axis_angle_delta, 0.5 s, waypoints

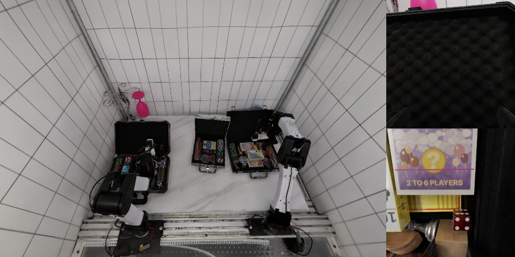R 451 -396 41, -1 21 -98, 100 4 0, 29. L 392 293 116, 97 10 -22, 8 -99 -8, 93. Camera -117 56 888, 64 0 -77, -2 -100 -1

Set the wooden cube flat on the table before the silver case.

right position: 0.0 0.0 5.7; rotation: -0.30 -0.95 0.03 2.0; gripper: 2.5
